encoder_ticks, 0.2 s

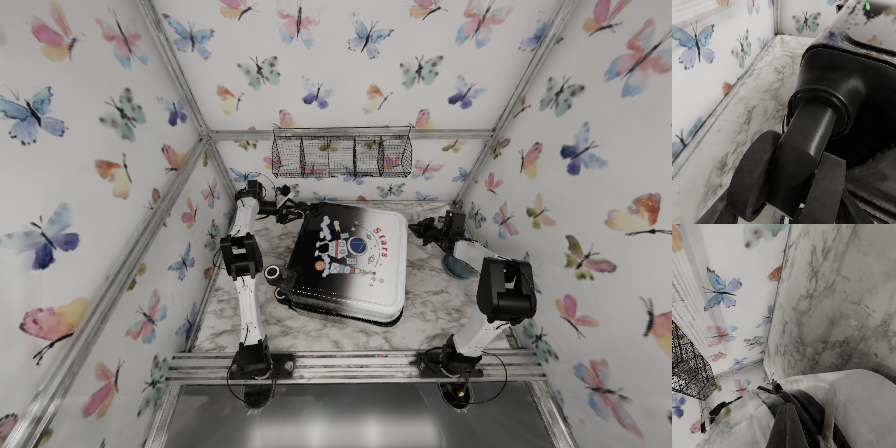R joints -5 101 61 4 -38 72, 469 -246 153, 70 55 -46, -42 -20 -89, 0. L joints 7 144 138 -69 68 72, 528 220 184, 22 -90 -38, -97 -24 2, 61. Camera -116 65 897, 63 0 -78, -1 -100 0
1986,3202,2746,2095,1617,2862,0,2131,3683,3617,1266,2818,2863,61

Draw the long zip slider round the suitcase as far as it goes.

1967,3263,2874,1867,1525,2660,0,2134,3705,3660,1222,2818,2880,24
